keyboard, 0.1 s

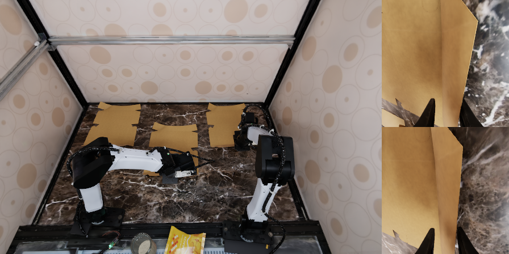R 257 853 565, -4 94 34, 6 34 -94, 31. L -82 851 400, -4 94 35, 1 35 -94, 30. Camera 887, 1 78 62, 100 -1 0

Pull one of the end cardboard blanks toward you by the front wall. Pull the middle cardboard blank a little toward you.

R> f1 s3 k1 x21 L> f1 s3 x21
